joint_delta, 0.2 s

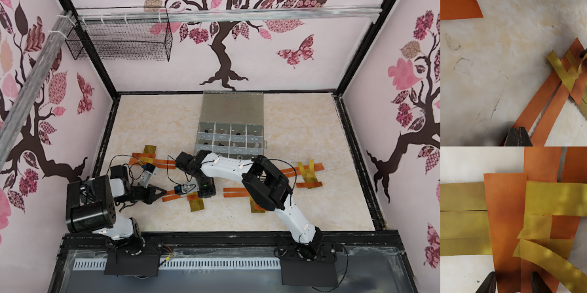R joints 60 130 98 -60 0 -44, 210 60 21, -1 -2 -100, 97 25 -1, 29. L joints 18 83 19 -17 50 34, 206 239 15, 32 -69 -65, -44 -72 54, 0. Camera -180 -25 995, 53 3 -85, 3 -100 -2

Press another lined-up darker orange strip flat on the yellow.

R502494506493503502501 L498504492492462497500
